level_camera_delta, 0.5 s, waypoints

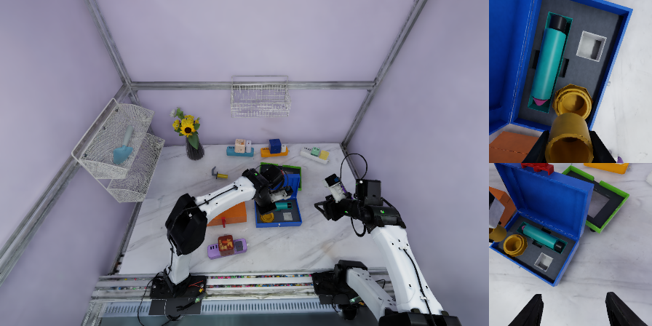R 302 682 376, -41 70 58, 85 7 52, 60. L 98 755 390, 27 96 11, 30 3 -95, 35. Camera 874, 0 77 64, 100 0 0

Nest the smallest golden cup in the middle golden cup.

R500500500500500500501 L504533499495500503486
